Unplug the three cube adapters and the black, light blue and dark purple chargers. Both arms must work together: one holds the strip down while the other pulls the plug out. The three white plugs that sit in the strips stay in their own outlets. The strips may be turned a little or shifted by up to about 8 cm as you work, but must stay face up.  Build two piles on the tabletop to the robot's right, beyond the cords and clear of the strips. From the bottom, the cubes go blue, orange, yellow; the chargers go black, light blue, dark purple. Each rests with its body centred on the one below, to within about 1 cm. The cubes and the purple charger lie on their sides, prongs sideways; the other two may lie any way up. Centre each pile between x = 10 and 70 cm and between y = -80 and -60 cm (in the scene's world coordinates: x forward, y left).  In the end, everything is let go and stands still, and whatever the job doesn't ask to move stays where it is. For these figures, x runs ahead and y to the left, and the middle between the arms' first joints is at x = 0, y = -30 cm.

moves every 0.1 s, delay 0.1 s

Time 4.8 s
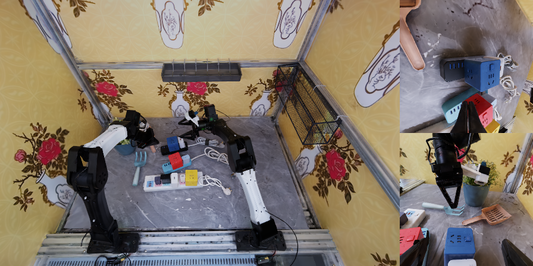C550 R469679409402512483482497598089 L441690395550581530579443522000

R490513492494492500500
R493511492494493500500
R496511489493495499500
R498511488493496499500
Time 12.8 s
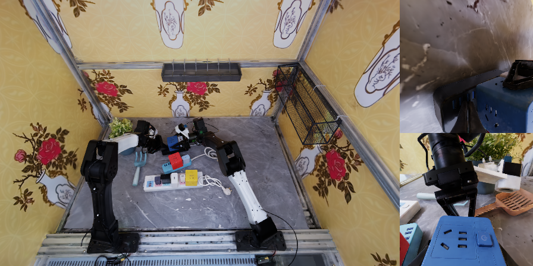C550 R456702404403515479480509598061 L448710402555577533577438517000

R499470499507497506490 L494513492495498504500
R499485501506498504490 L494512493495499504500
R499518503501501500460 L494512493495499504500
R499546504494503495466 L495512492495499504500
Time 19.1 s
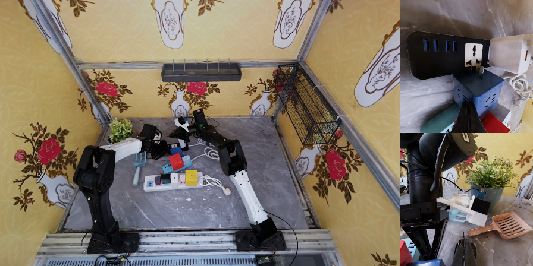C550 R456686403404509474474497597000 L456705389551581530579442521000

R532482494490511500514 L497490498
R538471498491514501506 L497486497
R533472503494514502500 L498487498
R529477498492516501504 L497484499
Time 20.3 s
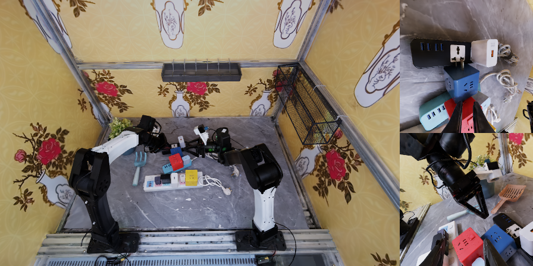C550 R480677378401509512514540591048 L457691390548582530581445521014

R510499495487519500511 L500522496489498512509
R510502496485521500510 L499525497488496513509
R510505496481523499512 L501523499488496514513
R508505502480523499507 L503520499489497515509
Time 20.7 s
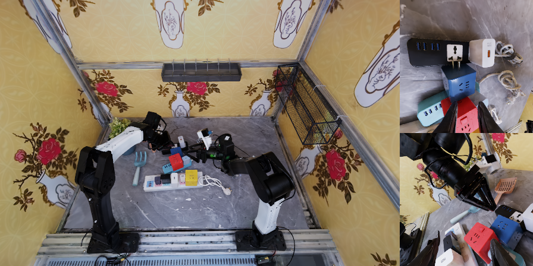C550 R483674372404512525528551581063 L459691390542587527585452523026

R507506509479524499509 L502520498488497516515
R507513511477525498506 L499522497488496516511
R507517510476525497508 L497525495487496517516
R508517510476525497506 L495526493487496517511
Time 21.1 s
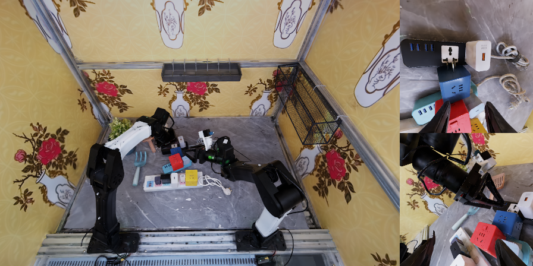C550 R483672371410517540541563566075 L463691392533592522589462526046

R509517510478523497507 L496526493487496517517
R510515510481521497500 L495526493487496517512
R509513510487516498500 L495525493487496517516
R508509510492512498500 L494526492487497518511
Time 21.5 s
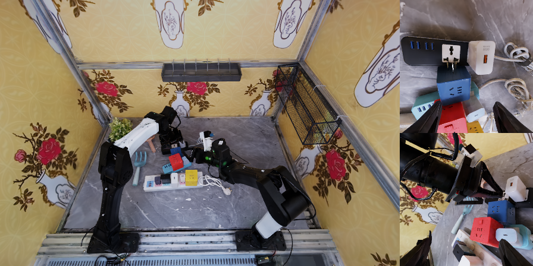C550 R483675371418528550552573545082 L466692393523596517591473530068

R506505510496508499500 L492525490487497517512
R504502508498506499500 L491525489488497516507
R503499507500505500500 L489523488489497513500
R502498507501504500500 L488521489491498511500
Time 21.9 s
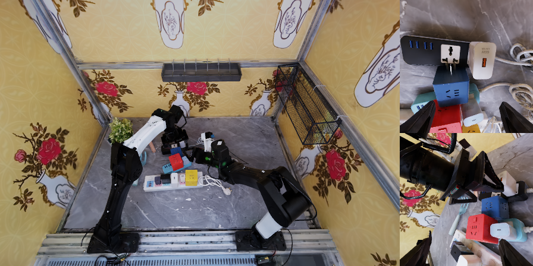C550 R485677372421532553555575537082 L468694394514598512593483532082

R501497506501503500500 L488520490492498509500
R500497505 L490519492493499508500
R500498503 L491519494494499507500
L492519495495499506500
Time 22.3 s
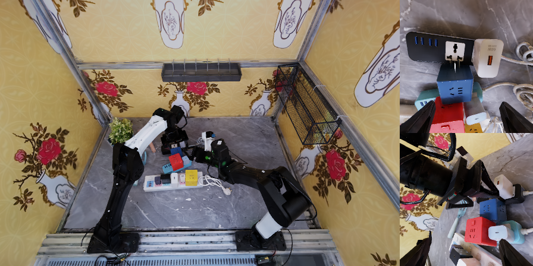C550 R485676373423531556556574536082 L467694393511599509593486534082

L493517495495499505500
L495512496497499504500
L496507496498500503500
L498503498
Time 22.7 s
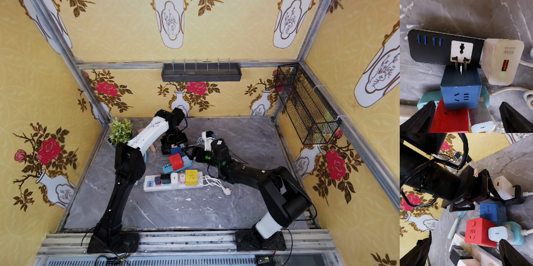C550 R485676374423531556556574536082 L465698392506600506593492535082

L499501498
hold
hold
hold
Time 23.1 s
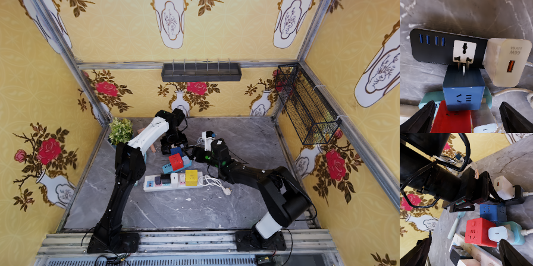C550 R485676374423531556556574536082 L465699392505600505593493535082

hold
hold
L501502500
L500506500500500501500
L500510500500500502500
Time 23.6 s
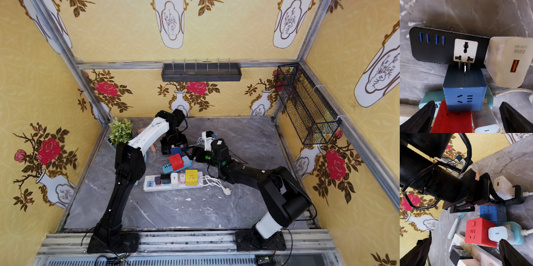C550 R485676374423531556556574536082 L464700391504600504594495535082

L501511502500501503500
L501516502500501503500
L500519502500500503500
L500516503
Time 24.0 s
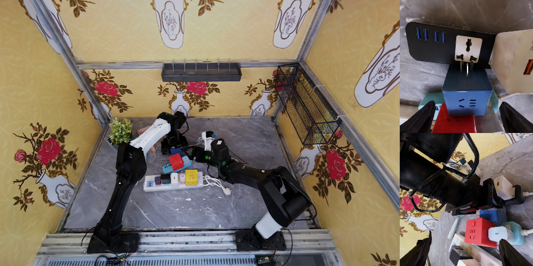C550 R485676374423531556556574536082 L464703390502600502594498534082

L500515504501500502500
L501513506
L501514505
L501514504501500501500
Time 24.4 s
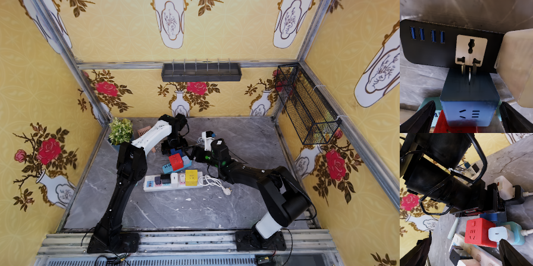C550 R485676374423531556556574536082 L464707389500600502594500534082

L501514504
L501513505501500501500
L501512504
L501510504
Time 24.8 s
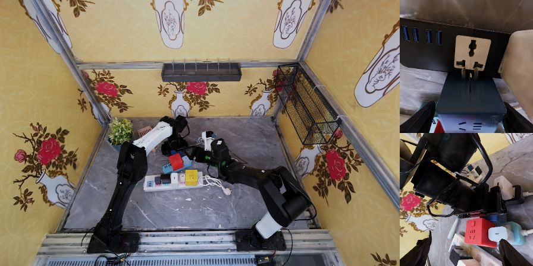C550 R485676374423531556556574536082 L464709389499600501594501534082

L501507503
L501505504
L501505503
L501505503
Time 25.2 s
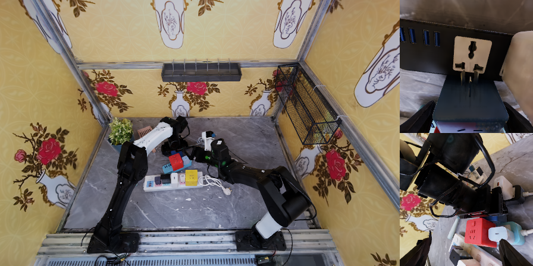C550 R485676374423531556556574536082 L464710390498600502594501534082

L501505503
L501504503
L501503502
hold
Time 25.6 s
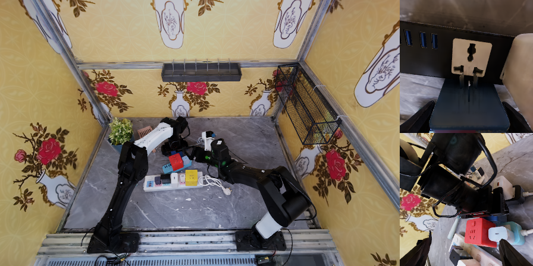C550 R485676374423531556556574536082 L464712390498600502594501534082

L501498502
L501497502
L501497501
L500497501
L500497501
L500497501
L500497501
L500497501
L500497501500500500460
L500497501500500500460
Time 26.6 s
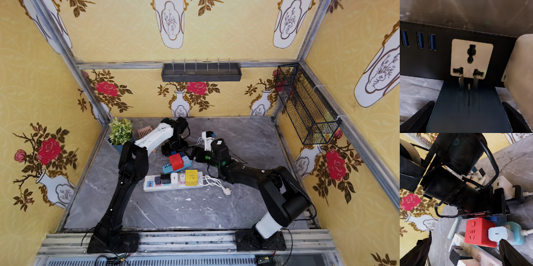C550 R485676374423531556556574536082 L464712390498600502594501534072

L500498500500500500460
L499500499499500501460
L499501499499500501460
L499501499499500501460
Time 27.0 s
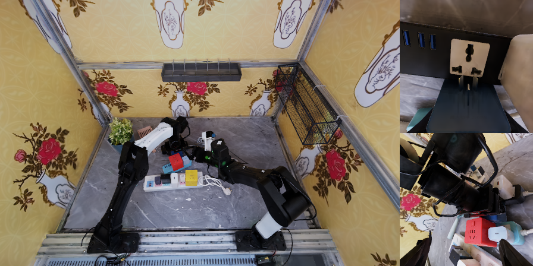C550 R485676374423531556557574536082 L464711391498600502594501534059

L499497499500500499490
L499492499501500497490
L498484499501500495490
L499475498502500492490
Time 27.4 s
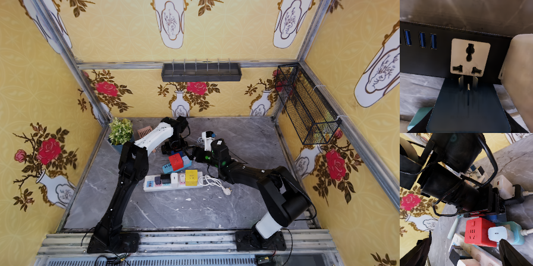C550 R485676374423531556557574536082 L464712390498600502594501534059

L501462500505500488490
L501452501506500485490
L503444503508501482490
L506443504509502480490
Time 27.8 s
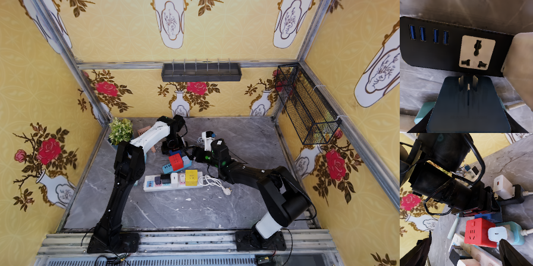C550 R485676374423531556557574536082 L463706390504600503593495536059

L507447502509502479490
L508449500509502478490
L513453498509500476490
L517454496509498474490
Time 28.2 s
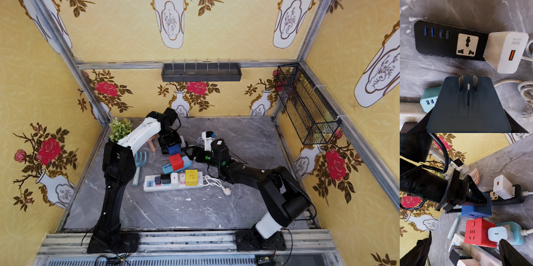C550 R485676374423531556557574536082 L463695389519598508591479537059

L523458493509495472490
L528459493509492470490
L530464495508492471490
L531467498507494473490
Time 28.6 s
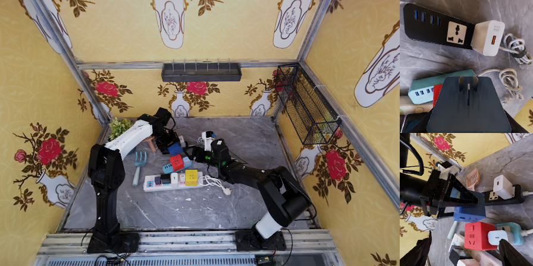C550 R485676374423531556557574536082 L465688386536592515582461542059

L528470501507496476490
L525473501506497479490
L523474500506498481490
L523474499506499483490
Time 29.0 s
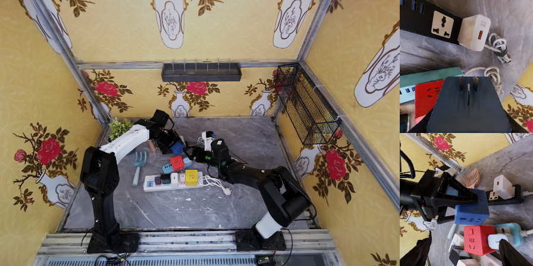C550 R485676374423531556557574536082 L470686386548585521572449547059

L523474498506500483490
L521474498506500485490
L517474501507501487490
L513473503507501490490
